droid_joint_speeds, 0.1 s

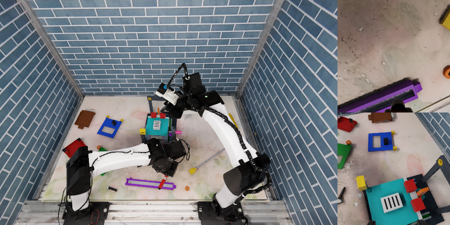R joints 24 92 102 -54 -32 -35, 351 -61 327, 35 72 -60, 93 -37 10, 39. L joints -69 111 91 -60 0 -42, 150 -73 102, 6 -16 -98, -45 -89 12, 14. Camera -120 -86 875, 63 1 -78, 0 -100 -2

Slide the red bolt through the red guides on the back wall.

[0.11, -0.09, -0.08, 0.05, 0.12, -0.18, 0.58, 0.05, -0.45, -0.46, 0.05, 0.12, -0.33, 1.00]
